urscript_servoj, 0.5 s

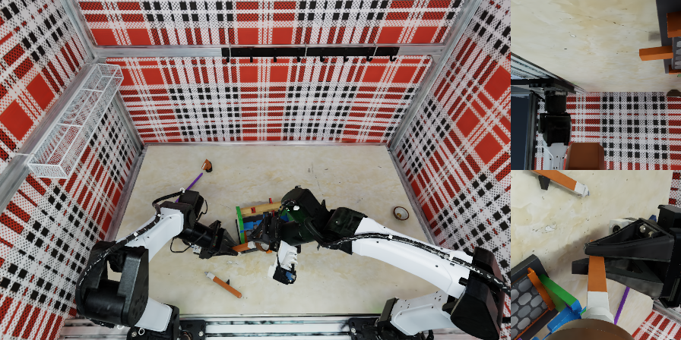R joints 54 82 65 -32 -20 -113, 187 41 205, 11 70 -70, 6 70 71, 68. L joints -10 85 48 -53 56 -93, 201 124 123, -15 -81 -56, 98 -17 -2, 14. Camera -121 64 886, 64 -1 -77, -1 -100 0
servoj([0.9351, 1.4253, 1.1355, -0.5574, -0.3522, -1.9770]) # right
rq_move(65) # right
servoj([-0.1791, 1.4834, 0.8423, -0.9208, 0.9785, -1.6169]) # left
rq_move(216) # left

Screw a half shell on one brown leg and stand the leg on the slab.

servoj([0.9369, 1.4219, 1.1328, -0.5582, -0.3487, -1.9756]) # right
rq_move(122) # right
rq_move(255) # left
